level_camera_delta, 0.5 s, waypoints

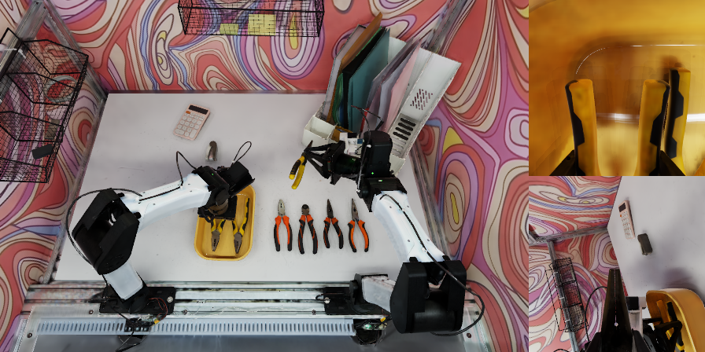R 117 717 448, -78 33 53, 18 93 -31, 20. L -139 890 354, -10 98 17, 99 11 -7, 51. Camera 933, 0 88 47, 100 0 0

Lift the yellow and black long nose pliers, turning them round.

R500500500500499500480 L499521502500498502460
